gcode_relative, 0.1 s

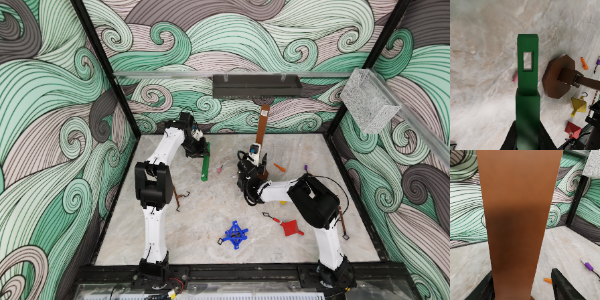R 458 -90 164, 90 -44 -4, -44 -89 9, 57. L 467 152 145, 16 -50 -85, 3 -86 51, 20. Camera -135 75 876, 65 -1 -76, -1 -100 1

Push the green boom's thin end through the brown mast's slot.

T1 G91 G1 X-8.2 Y3.1 Z-1.0 A0.0 B0.0 C0.0 S57.6
T2 G91 G1 X0.0 Y-8.0 Z9.3 A-2.8 B-0.3 C0.5 S0.0
